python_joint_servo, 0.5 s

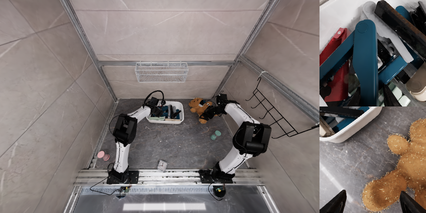R joints -9 106 86 -53 -24 -52, 418 -308 141, 34 35 -87, 72 -70 -1, 79. L joints -23 124 93 -27 13 18, 481 55 81, 40 -42 -82, -71 -71 2, 28. Camera -47 65 801, 64 0 -76, -1 -100 0
right.servo_j([-0.155, 1.849, 1.505, -0.919, -0.412, -0.908])
right.gripper.move(0.079)
left.servo_j([-0.403, 2.160, 1.629, -0.463, 0.226, 0.312])
left.gripper.move(0.028)

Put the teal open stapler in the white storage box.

right.gripper.move(0.080)
left.servo_j([-0.384, 2.012, 1.620, -0.570, 0.226, 0.314])
left.gripper.move(0.030)
